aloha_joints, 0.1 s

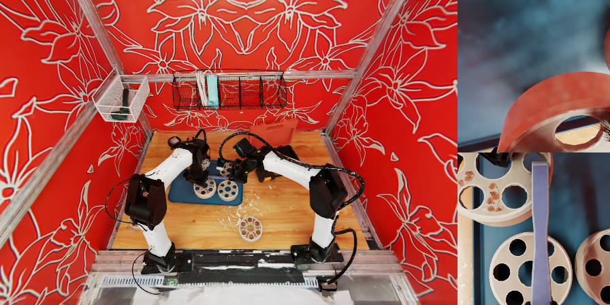R joints 40 107 86 -42 -19 -36, 311 27 127, 11 53 -84, 98 -18 2, 12. L joints -23 103 83 -70 -1 3, 307 180 99, 1 0 -100, -43 -90 -1, 42. Camera -143 45 865, 64 -2 -77, -5 -100 -2
[-0.398, 1.803, 1.445, -1.215, -0.012, 0.053, 0.46, 0.701, 1.865, 1.500, -0.737, -0.340, -0.621, 0.13]

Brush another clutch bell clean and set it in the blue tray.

[-0.399, 1.802, 1.443, -1.216, -0.010, 0.048, 0.23, 0.670, 1.872, 1.495, -0.806, -0.328, -0.654, 0.00]
